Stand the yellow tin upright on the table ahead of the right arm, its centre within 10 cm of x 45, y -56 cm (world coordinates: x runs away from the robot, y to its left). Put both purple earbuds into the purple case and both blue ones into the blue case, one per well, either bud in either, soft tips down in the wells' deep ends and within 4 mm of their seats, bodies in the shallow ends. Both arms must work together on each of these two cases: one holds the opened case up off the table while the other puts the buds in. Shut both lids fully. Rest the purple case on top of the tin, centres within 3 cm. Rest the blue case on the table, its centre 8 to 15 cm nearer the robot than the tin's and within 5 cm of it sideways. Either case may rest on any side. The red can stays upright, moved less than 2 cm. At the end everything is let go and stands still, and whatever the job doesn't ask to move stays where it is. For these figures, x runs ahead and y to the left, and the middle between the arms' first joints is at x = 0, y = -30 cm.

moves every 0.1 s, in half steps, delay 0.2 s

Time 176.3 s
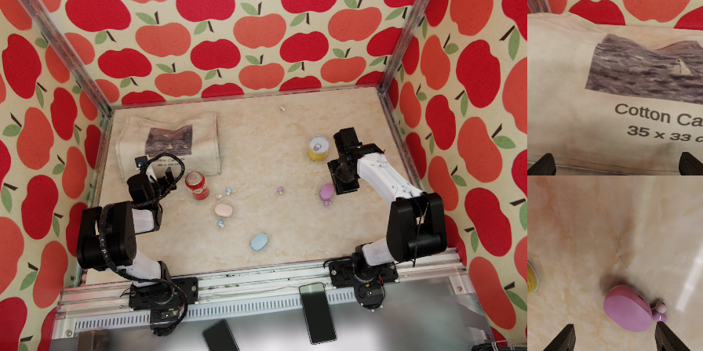C561 R557727368495598521522521405060 L401729381483543589598498520093

R499502492
R501502493
R501500496
hold
hold
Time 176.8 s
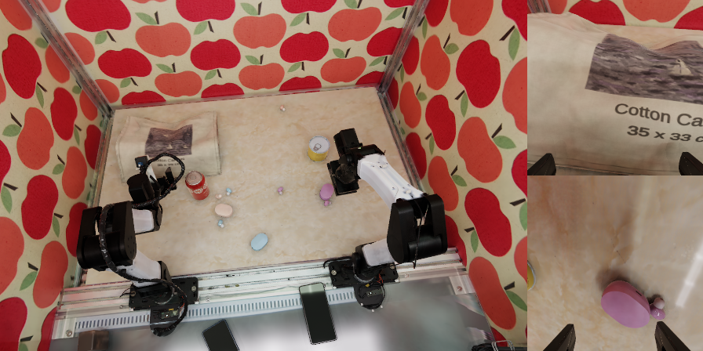C561 R556727367493598520521521405060 L401729381483543589598498520093

hold
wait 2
R497494497497490500500
R492488493495480503500
R489482491490466505500
R484476491490456505500
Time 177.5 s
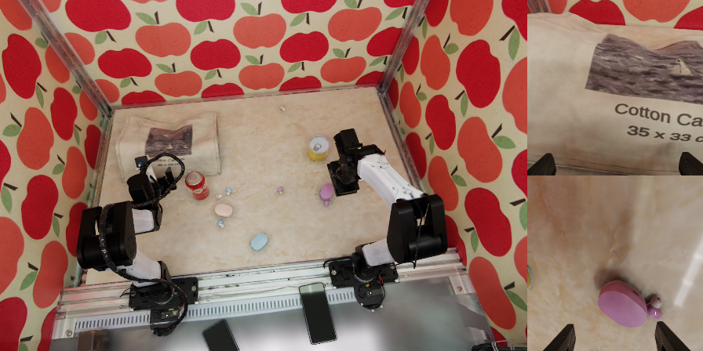C561 R556727366493598518522520405060 L401729381483543589598498520093

R481478494488448508500
R478490489484444510500
R478500486478442513500
R476502485478442516500
R475504486481442516500
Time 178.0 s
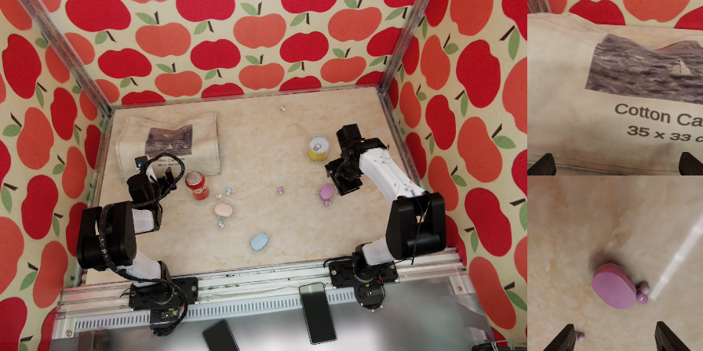C561 R554724364486599509544515411060 L401729381483543589598498520093

R475506486485440514500
R480516493492442503500
R485524503498442493500
R491530513504448483500
R494534522511452475500
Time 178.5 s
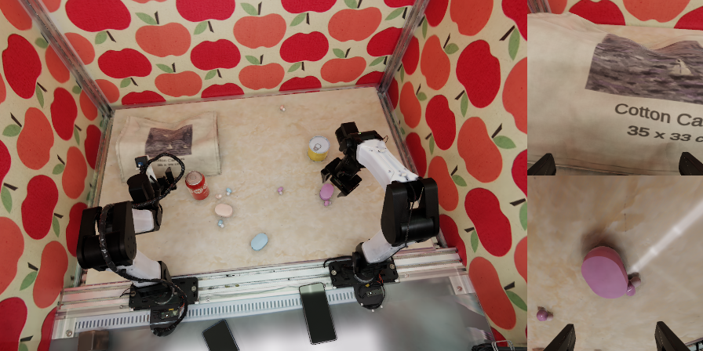C561 R552726362480598494568510428060 L401729381483543589598498520093

R502534531517460475500
R505534534518468473500
R509536526513476479500
R507536519507482482500
R505530515505488488500
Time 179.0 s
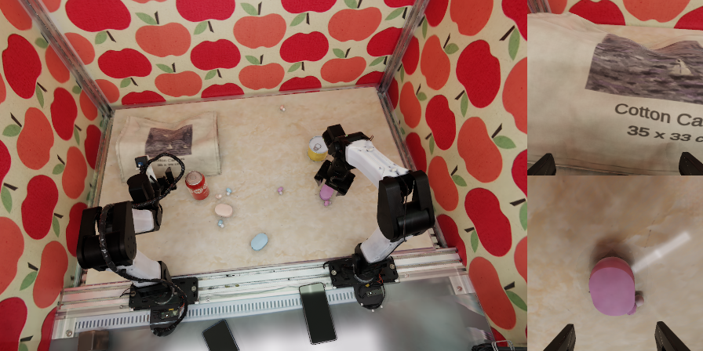C561 R550730364491600496584505445060 L401729381483543589598498520093

R502528513502490491500
R501528508502492494500
R499528507500494494500
R499530504500494494500
R498530506500494494500
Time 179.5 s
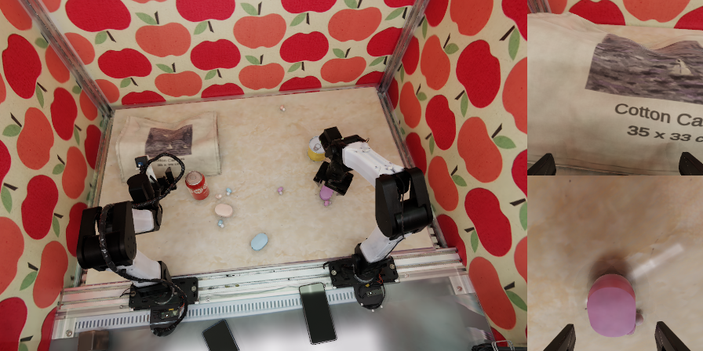C561 R551734365497600500586502450060 L401729381483543589598498520093

R497526503500494497500
R499522504500494497500
R498516506500494497500
R498514506498494496500
R499514504498494496500
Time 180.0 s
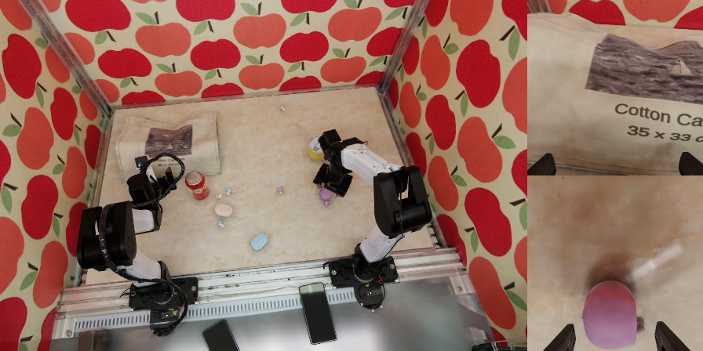C561 R551736365498600500587502450060 L401729381483543589598498520093

R497514503498494496500
R497510503
R497504503
hold
hold
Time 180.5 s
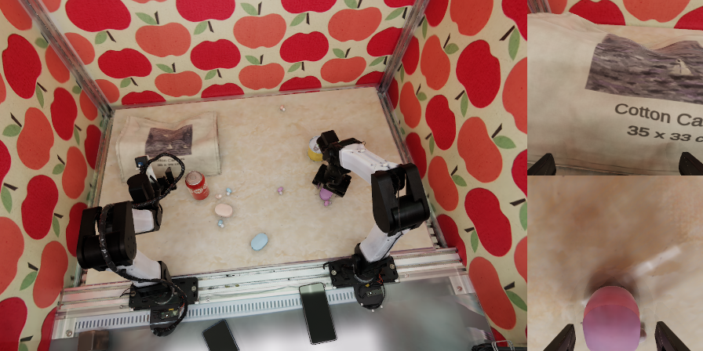C561 R551738366499600499588500452060 L401729381483543589598498520093

hold
hold
R499498502500502500494
R499498502500502500494
R499498502500502500488
R500498503500502500488
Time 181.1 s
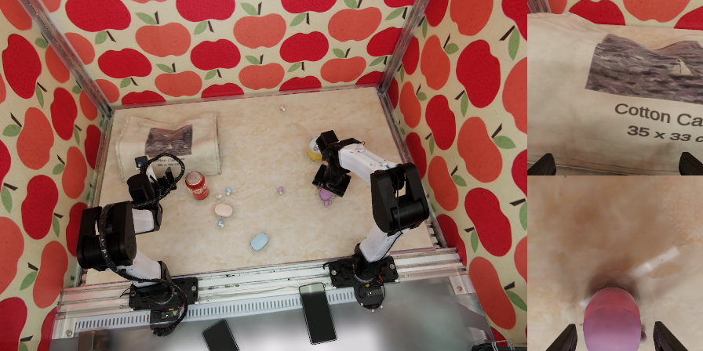C561 R551738366500600499588500453056 L401729381483543589598498520093

R500498503500502500488
R500498503502500501488
R500498503502500501491
R500498503502500501492
R500498503502500501494
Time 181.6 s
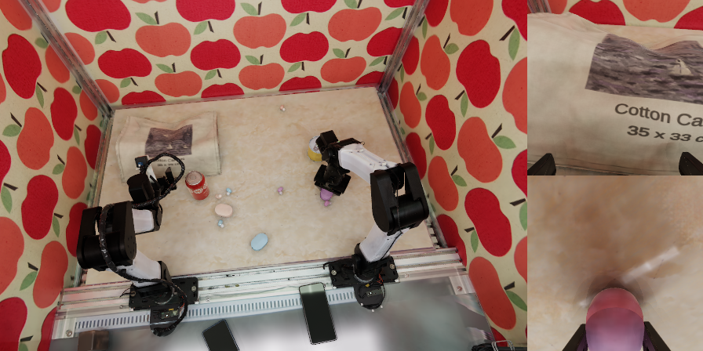C561 R551738366500600499588500453040 L401729381483543589598498520093

R499498502502500501494
R500472503502500501504 L500498500
R499446502 L500494500
R496440499502498501500 L498464499508502499500
R492446491502494501500 L498434499515504497500
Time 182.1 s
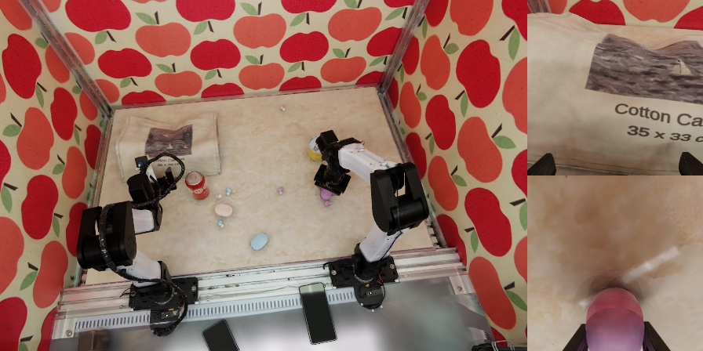C561 R551737366500600499588500453040 L401729381483543589598498520093

R491460479499492502500 L497408500521506497500
R481462476499486502500 L507404495523510498500
R471458478500480503500 L518410492520516499500
R465452480503476505500 L526412491518518500500
R473460482503480505500 L522438493511514499500
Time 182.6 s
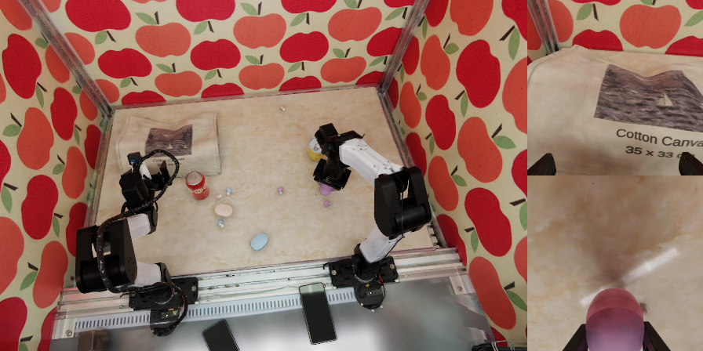C561 R549730366499600500590501456040 L401716380484532593598496518093

R470460479503480505500 L535444490510518501494
R464456477503476508500 L547446488510522504494
R453450475505472510500 L563432483513528506500
R463456479503478508500 L553442488512524508500
R464458477503478508500 L563456483509526508500
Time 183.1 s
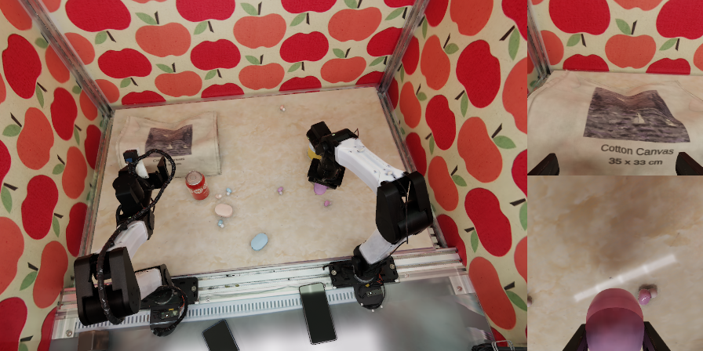C561 R544725365498600502594503466040 L405705378491525597599495511088

R464458477503476508500 L571468479505528510500
R457454473505472510500 L585462473508534512500
R466460478505478510500 L564472478505526510500
R466458478505480510500 L563484476505526510500
R466458476505480510500 L570494471502528510500
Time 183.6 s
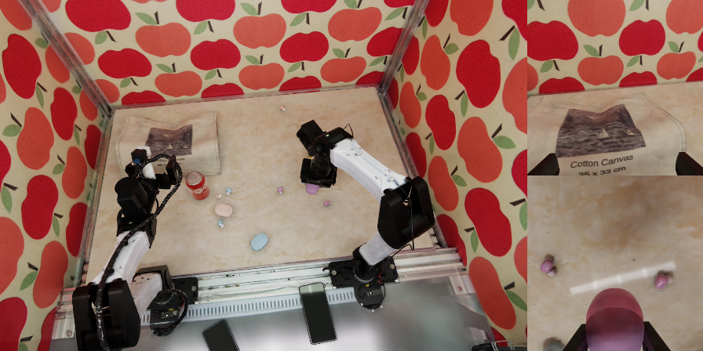C561 R535717362494600506598507482040 L418693374507514599600500493088

R457454473506476511500 L584490464505534512500
R454448471508474512500 L588488457507536514494
R454448471507474514500 L586494455507536514494
R455450472505474512500 L583500456505534512500
R457450471507474514500 L583502453504534514500
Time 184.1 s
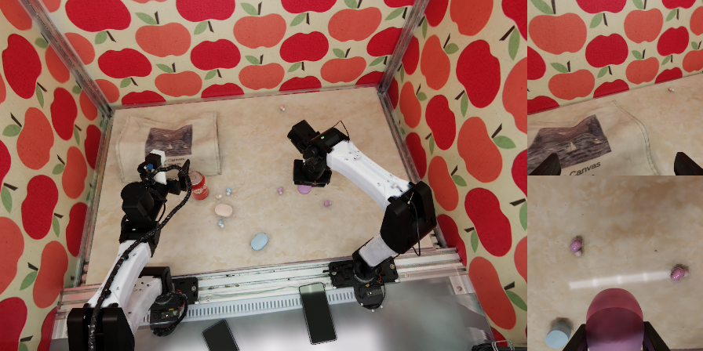C561 R528711359489599509599511495040 L432688369525509597597506475084

R455450469507472514500 L582502452507534514500
R458452469507474514500 L576502452507532514500
R455448469507474514500 L574504451507534514500
R455448466508474515500 L576504449507534514500
R457450468507474514500 L570504450507532514500
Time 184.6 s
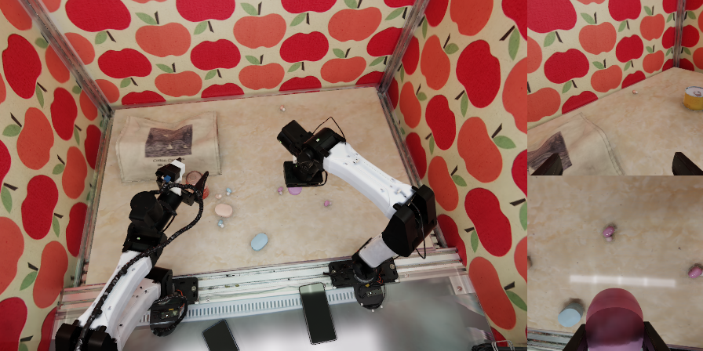C561 R519704355483598510598515511040 L448685360545505589588514455082

R456450465507474514500 L571504445507534514500
R456448465508472515500 L570506444507534514500
R458452466507474514500 L564506447507532514500
R456452465508472515500 L564504444508534512500
R455448464508472515500 L564502441509536513500
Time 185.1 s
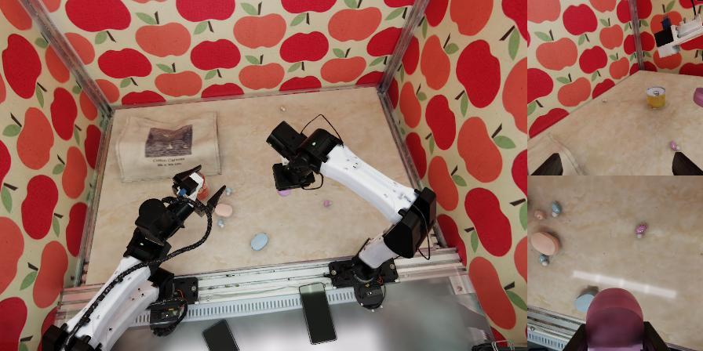C561 R511696351476596512594520527040 L462683350563503578575523438082

R458452466508474515500 L558500445509532511500
R458452466508474515500 L554500446509530511500
R461458469507476514500 L546498456509526508500
R462460470505478512500 L541496462509524508500
R466466476504480511500 L533492468508520507500
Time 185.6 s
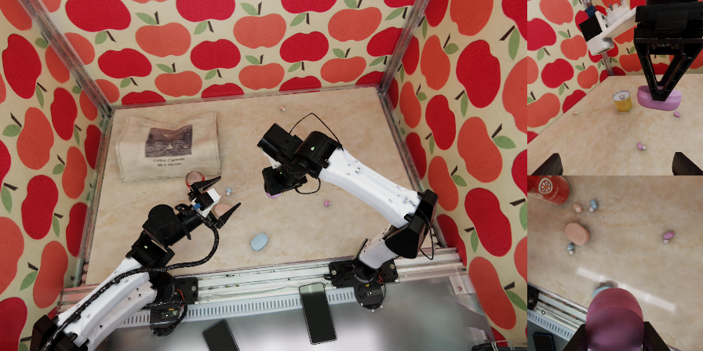C561 R503688345468594514588524542040 L475684340578504563559530425082

R470474479503482508500 L527490475507516504500
R473484482502484507500 L520488483506512502500
R476488482502486507500 L518486489507508501500
R478486483502488507500 L515480489508508499500
R476484485502488507500 L513478491508506499500
